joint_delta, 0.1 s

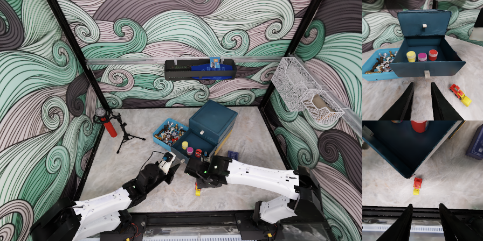R joints 66 84 66 -65 14 63, 146 -71 127, 27 0 -96, 5 -100 1, 50. L joints -48 60 14 25 -5 -2, 229 68 138, 69 -64 -33, -68 -73 -1, 32. Camera -130 38 871, 65 0 -76, -2 -100 -1

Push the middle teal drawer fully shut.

R522497480509538593501 L455510502501436469499
